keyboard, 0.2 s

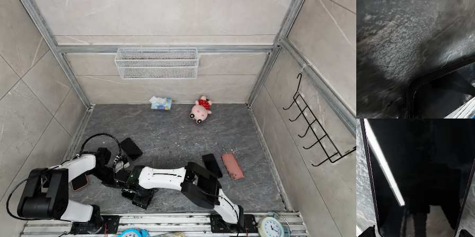R -145 858 226, 1 100 -1, 32 0 95, 72. L -272 866 276, 51 84 -19, 80 -54 -26, 12. Camera 888, 0 77 64, 100 0 0

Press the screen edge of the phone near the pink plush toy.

R> d6 f13 s1 k1 l2 x1 L> x1
